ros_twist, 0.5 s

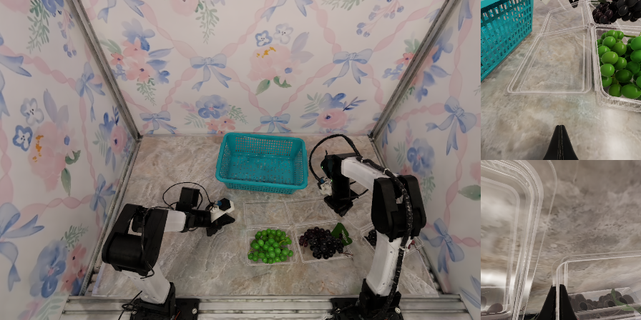R 315 -304 34, -24 -26 -93, 46 -88 13, 2. L 282 112 40, 16 -86 -48, -98 -19 1, 0. Camera -122 78 888, 63 0 -78, 0 -100 0

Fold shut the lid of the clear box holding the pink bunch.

right_twist: {linear: {x: 0.003, y: -0.004, z: 0.097}, angular: {x: 0.41, y: -0.83, z: -0.01}}
right_gripper: {position: 0.000}
left_twist: {linear: {x: -0.001, y: 0.001, z: 0.000}, angular: {x: -0.01, y: 0.01, z: 0.00}}
left_gripper: {position: 0.000}
